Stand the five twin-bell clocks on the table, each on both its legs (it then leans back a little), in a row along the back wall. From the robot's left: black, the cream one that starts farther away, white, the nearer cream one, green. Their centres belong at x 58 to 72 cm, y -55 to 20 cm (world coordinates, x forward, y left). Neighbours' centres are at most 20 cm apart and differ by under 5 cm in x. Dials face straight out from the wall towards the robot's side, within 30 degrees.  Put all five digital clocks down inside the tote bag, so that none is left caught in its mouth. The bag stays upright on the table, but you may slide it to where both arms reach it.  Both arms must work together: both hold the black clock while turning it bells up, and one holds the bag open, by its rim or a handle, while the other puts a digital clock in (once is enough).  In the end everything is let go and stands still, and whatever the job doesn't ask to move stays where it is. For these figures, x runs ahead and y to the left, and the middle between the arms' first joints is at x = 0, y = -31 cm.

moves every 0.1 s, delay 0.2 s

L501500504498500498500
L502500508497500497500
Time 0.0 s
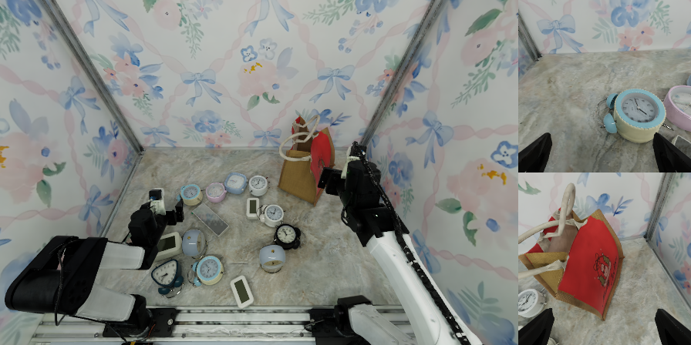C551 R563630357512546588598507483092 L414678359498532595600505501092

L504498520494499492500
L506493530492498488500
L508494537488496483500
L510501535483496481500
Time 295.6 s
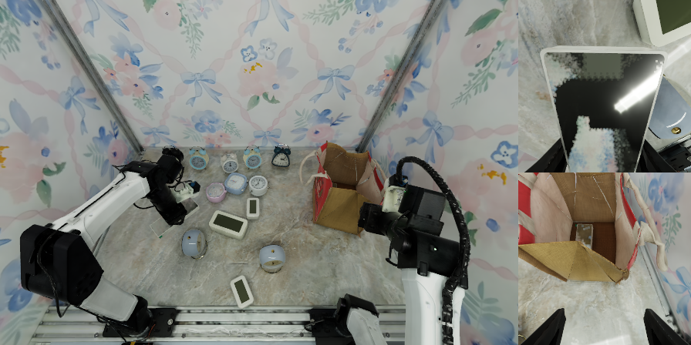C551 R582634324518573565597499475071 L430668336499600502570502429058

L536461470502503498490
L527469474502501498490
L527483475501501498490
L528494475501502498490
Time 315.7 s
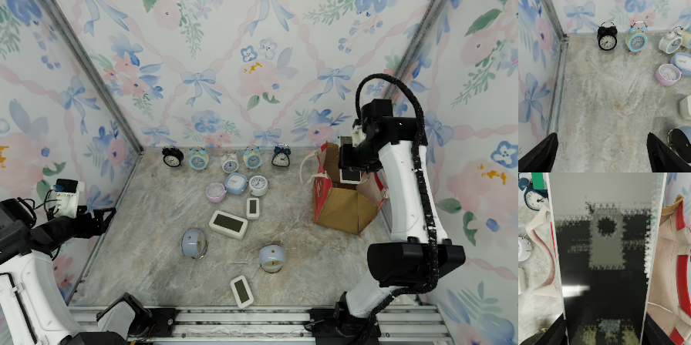C551 R572628361506592540599499487058 L386637327506561579600500493081

R515523511500507499490
R510523511500504499490
R509525510499503499490
R509522509499503498490
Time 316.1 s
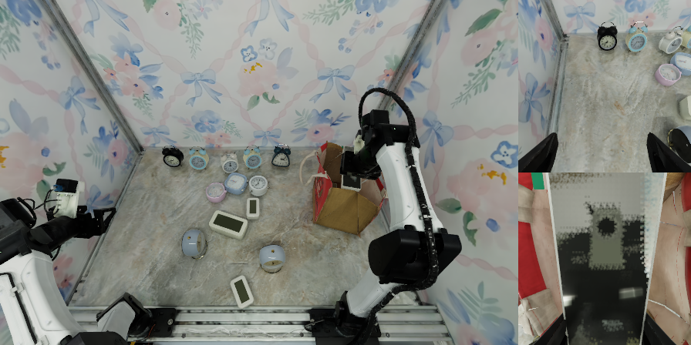C551 R577639362507595532598500478058 L386637327506561579600500493081

R509528508498503499490
R509533508497503499490
R508527507498502499490
R509530509497502499490
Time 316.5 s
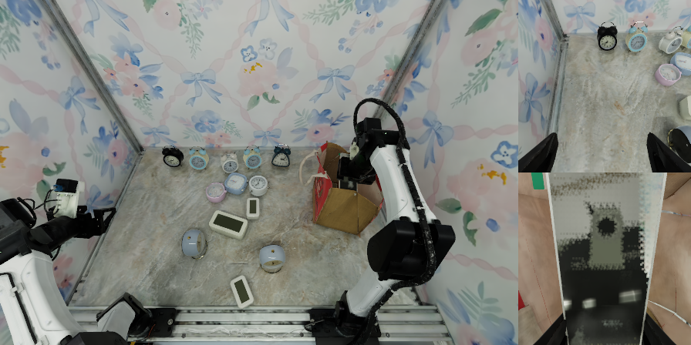C551 R577649362506597525597499478058 L386637327506561579600500493081

R509533509497502500490
R509527508
R511532505496502500490
R513533505496501500490
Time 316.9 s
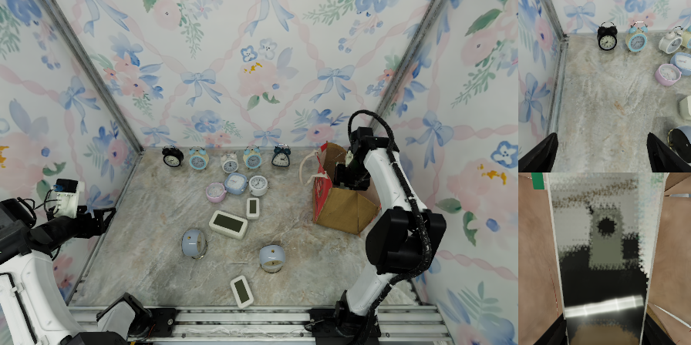C551 R577660362505598517597499477058 L386637327506561579600500493081

R513527506
R515531502497501499490
R517533501498500499490
R516526502
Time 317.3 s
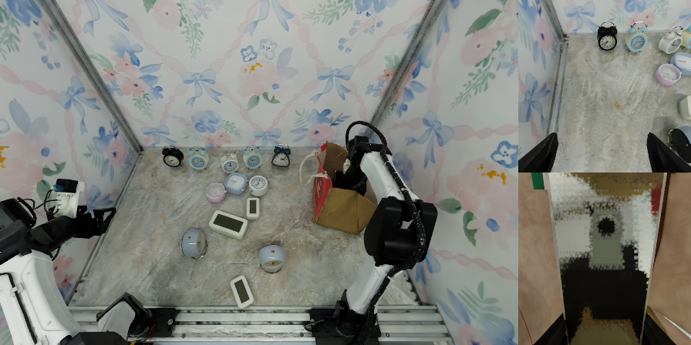C551 R579671362503600509597500475058 L386637327506561579600500493081

R519530501
R519529501502499498490
R517526501503498498490
R516524503503498498490
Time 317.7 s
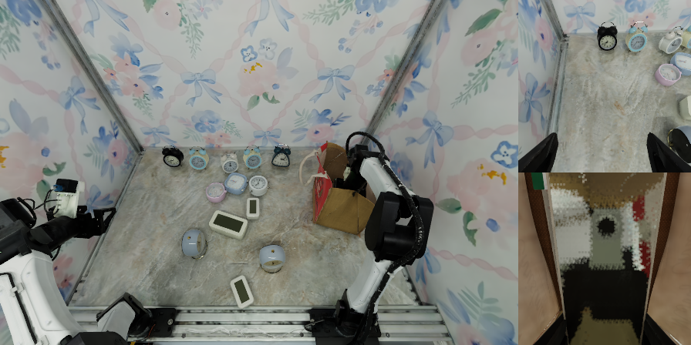C551 R582680360502600505597500474058 L386637327506561579600500493081

R514521505504498497490
R513518505504499497490
R512516504503499497490
R511513504503499497490
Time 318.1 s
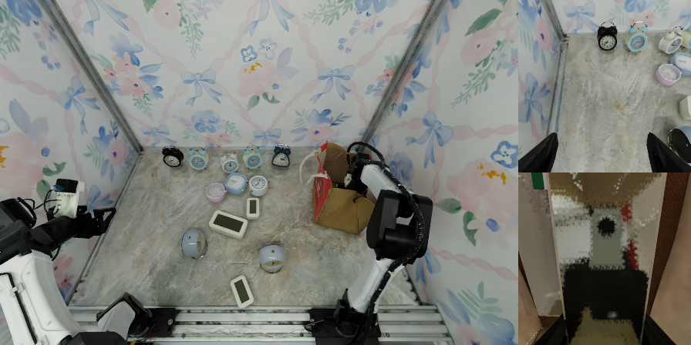C551 R585688359501600505597500475058 L386637327506561579600500493081

R510513502502499498490
R509514499
R507515498
R506515496
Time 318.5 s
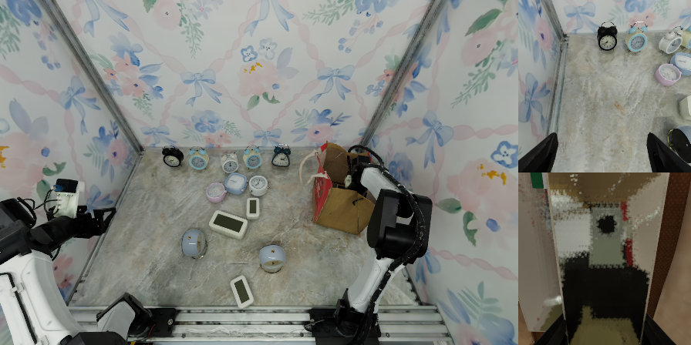C551 R587691360502600508597500475058 L386637327506561579600500493081

R505513496
R505510499
R505510499
R506509499
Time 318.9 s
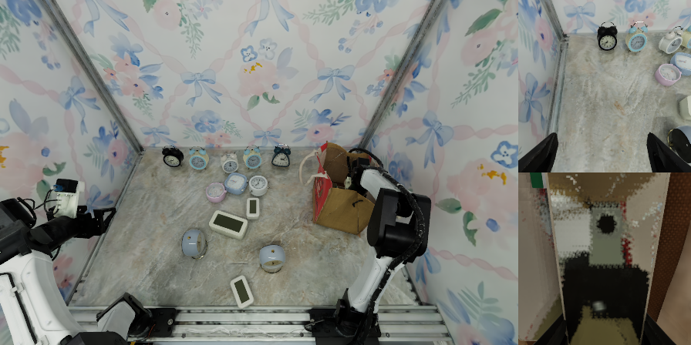C551 R587693360501600507597501475058 L386637327506561579600500493081

R506509499
R506509499
R506509499500500497515
R506509499500500497515
R505509499500500497513
R504510499
R503509499
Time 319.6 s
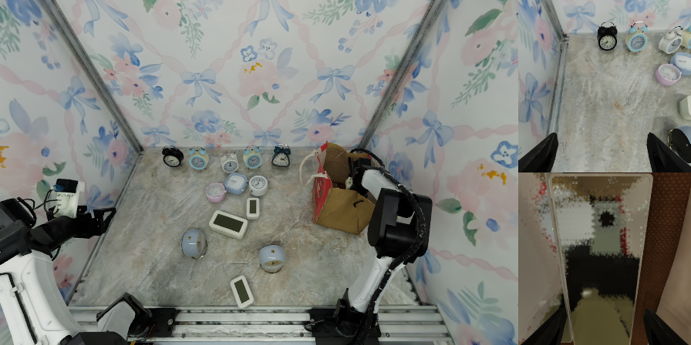C551 R588693360501600508597501474071 L386637327506561579600500493081

R503509499
R503509499
R503509499
R503509499
R503509499
R503509499
R503509499
R503509499
R503509499
R502503499
R501496499
R497479502
R491463504
R485442508502499497500
R481429508504500497500
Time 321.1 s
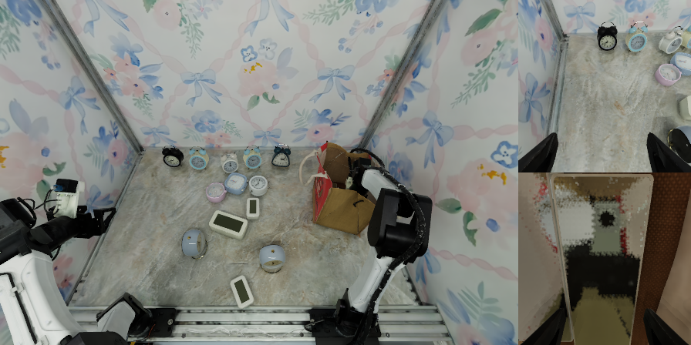C551 R587692360501600507597501475071 L386637327506561579600500493081

R483421502508501496500
R487415497511502495500
R493411493514503494500
R498410493516503493500
